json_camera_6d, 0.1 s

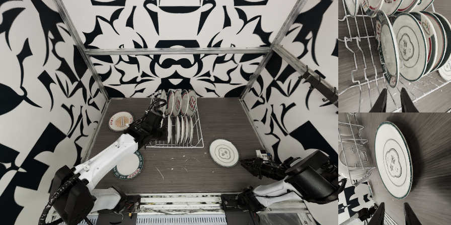R 415 283 728, -68 -7 73, 41 79 46, 25. L -24 114 714, 40 13 91, 91 -2 -40, 18. Camera 803, 1 -63 -78
{"right": {"position": [0.415, 0.283, 0.728], "rotation": [0.606, -0.613, 0.507, 0.413, 0.787, 0.459], "gripper": 0.025}, "left": {"position": [-0.024, 0.114, 0.714], "rotation": [0.034, -0.992, 0.124, 0.914, -0.019, -0.405], "gripper": 0.018}}

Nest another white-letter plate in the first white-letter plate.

{"right": {"position": [0.415, 0.284, 0.728], "rotation": [0.605, -0.613, 0.509, 0.413, 0.787, 0.458], "gripper": 0.026}, "left": {"position": [-0.016, 0.103, 0.709], "rotation": [0.036, -0.996, 0.080, 0.896, -0.003, -0.443], "gripper": 0.018}}
